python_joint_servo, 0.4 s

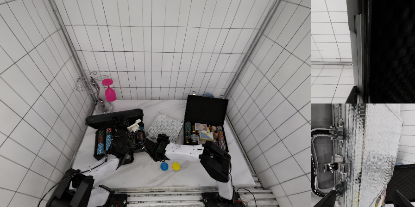R joints 62 116 78 -34 50 -19, 314 2 81, 77 -22 -60, 57 -20 80, 76. L joints -23 74 27 49 -34 92, 378 247 247, 98 20 4, 4 1 -100, 14. Camera -100 76 877, 68 -3 -73, -2 -100 2
right.servo_j([1.077, 2.033, 1.357, -0.589, 0.880, -0.339])
right.gripper.move(0.076)
left.servo_j([-0.402, 1.285, 0.466, 0.856, -0.597, 1.602])
left.gripper.move(0.014)

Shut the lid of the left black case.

right.servo_j([1.088, 2.033, 1.350, -0.633, 0.917, -0.320])
right.gripper.move(0.075)
left.servo_j([-0.423, 1.251, 0.435, 0.842, -0.620, 1.605])
left.gripper.move(0.010)
